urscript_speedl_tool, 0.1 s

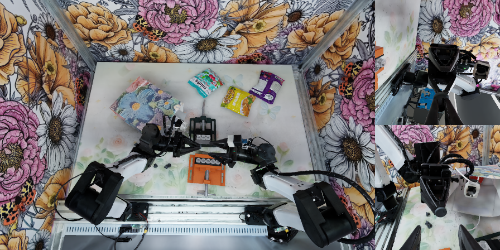R 103 730 177, -98 1 19, 19 19 96, 43. L 42 735 186, 100 6 -8, 8 -97 24, 9. Camera 912, 1 94 35, 100 -1 0

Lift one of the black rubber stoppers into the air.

speedl(in_tool([0.003, 0.000, 0.026, 0.10, -0.04, -0.01]), a=5) # right
rq_move(139) # right
speedl(in_tool([0.001, 0.005, 0.000, 0.00, 0.00, 0.00]), a=5) # left
rq_move(240) # left
